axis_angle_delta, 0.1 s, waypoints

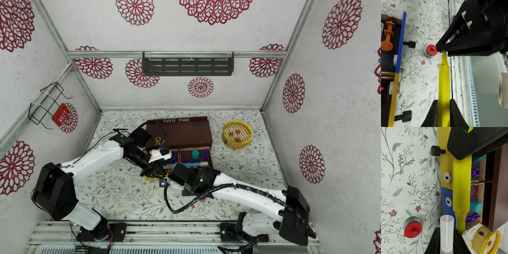R 174 -58 167, 48 23 -85, 87 1 49, 14. L 186 39 179, -34 -73 -60, -88 1 48, 14. Camera -139 -87 894, 64 1 -77, 0 -100 -1

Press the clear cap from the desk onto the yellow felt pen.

right position: 0.1 0.4 0.2; rotation: 0.79 -0.52 0.31 1.8; gripper: 0.0
left position: -0.2 0.0 -0.6; rotation: 0.66 0.52 -0.54 1.9; gripper: 0.0
